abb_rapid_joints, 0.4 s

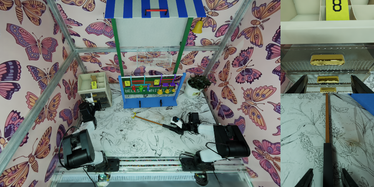R joints 1 87 24 -1 -49 -57, 251 -177 40, 29 75 -59, 93 -36 0, 42. L joints 19 82 33 33 11 4, 405 414 187, 95 14 -26, 14 -99 -1, 66. Camera -115 62 903, 63 0 -78, -1 -100 -1
T_ROB_R: MoveAbsJ [0.6,86.6,23.6,-0.8,-48.6,-57.0], vmax, fine, tool0;
T_ROB_R: g_MoveTo 41.8;
T_ROB_L: MoveAbsJ [19.1,81.6,33.0,32.7,10.7,4.0], vmax, fine, tool0;
T_ROB_L: g_MoveTo 65.6;

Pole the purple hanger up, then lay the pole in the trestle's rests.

T_ROB_R: MoveAbsJ [4.4,92.4,23.5,6.2,-44.7,-54.2], vmax, fine, tool0;
T_ROB_L: MoveAbsJ [28.2,63.4,22.7,38.8,34.7,-1.0], vmax, fine, tool0;
T_ROB_L: g_MoveTo 61.0;
